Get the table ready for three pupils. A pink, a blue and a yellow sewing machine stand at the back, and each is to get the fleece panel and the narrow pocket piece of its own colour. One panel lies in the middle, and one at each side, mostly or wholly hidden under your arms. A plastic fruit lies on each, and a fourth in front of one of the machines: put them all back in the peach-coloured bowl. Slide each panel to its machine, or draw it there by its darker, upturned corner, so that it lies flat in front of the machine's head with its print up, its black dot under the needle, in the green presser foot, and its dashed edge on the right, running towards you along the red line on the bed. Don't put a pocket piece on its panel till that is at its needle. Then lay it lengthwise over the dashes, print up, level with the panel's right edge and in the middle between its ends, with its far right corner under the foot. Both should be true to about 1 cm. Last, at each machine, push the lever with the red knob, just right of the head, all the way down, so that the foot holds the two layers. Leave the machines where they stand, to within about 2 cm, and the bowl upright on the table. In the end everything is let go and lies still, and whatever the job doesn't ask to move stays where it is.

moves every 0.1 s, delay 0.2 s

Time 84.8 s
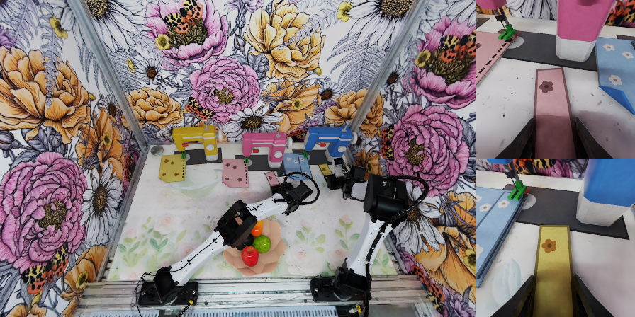C551 R617733412486561578598498519048 L546732400482554582598501521050

R498446494503499499500 L493446492
R499447498506499499500 L496442496504499498500
R499451500507499499500 L498439499506498496500
R500460503507499499500 L500444501507498495500
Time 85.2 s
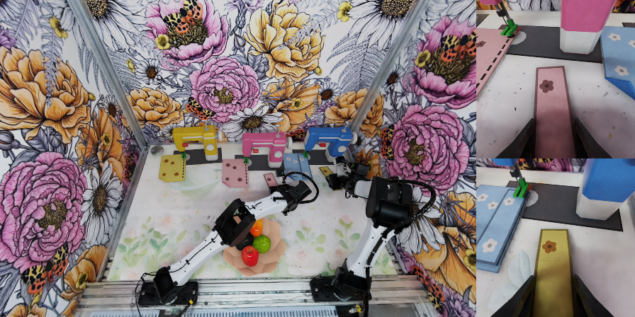C551 R616727407486566574598500518048 L543730397481560578598506519050

R501465504508499499500 L502449502508498495500
R501467506508499498500 L503453503508498495500
R502466508509499498500 L503455503508498495500
R502466508509499498500 L503455504509498495500
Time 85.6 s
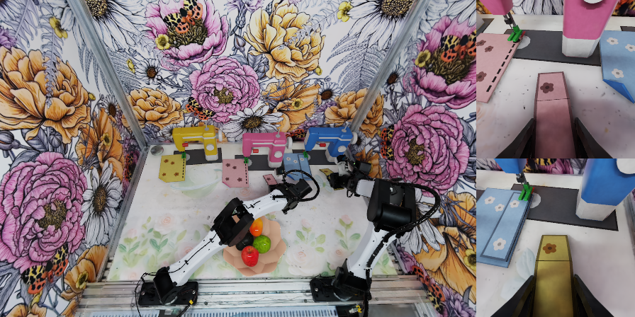C551 R616725406486568572598501518048 L542727396481561577598507519050

R501465509510498498500 L503455504509498494500
R501468509509498498500 L503457505509498495500
R501476507507498499500 L501466505508497496500
R500486506505498500500 L500482504506498498500
